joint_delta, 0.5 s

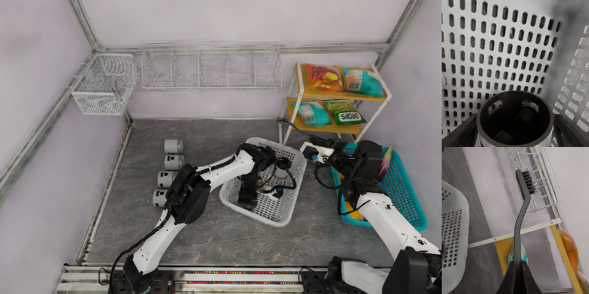R joints -6 67 40 18 -33 -70, 385 -257 276, 89 44 -13, 29 -33 90, 8. L joints -50 137 119 -74 9 55, 275 -58 45, -15 -8 -99, -96 26 13, 78. Camera -120 39 852, 63 2 -78, 1 -100 -2

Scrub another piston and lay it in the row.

R500500500500500500492 L500497483506483489499
